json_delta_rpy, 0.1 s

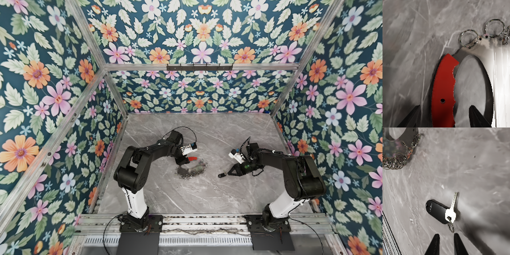R 245 -163 29, -3 70 -71, 39 -65 -65, 15. L 339 94 33, 15 -48 -86, -95 -32 2, 53. Camera -120 61 894, 63 0 -77, 0 -100 -1

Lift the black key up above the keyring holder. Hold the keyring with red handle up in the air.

{"right": {"position": {"x": -0.4, "y": 1.1, "z": -1.3}, "grip": 0.15}, "left": {"position": {"x": 0.6, "y": -1.3, "z": -2.1}, "grip": 0.55}}
